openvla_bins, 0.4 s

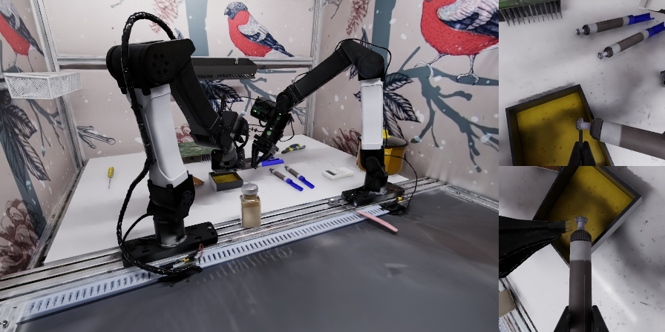R 19 -7 879, -49 87 5, 35 15 92, 18. L -61 6 872, 4 32 95, 100 -7 -2, 3. Camera 390, 0 -93 -37

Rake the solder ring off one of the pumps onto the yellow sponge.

128 128 128 128 128 128 0 128 128 128 128 128 128 0
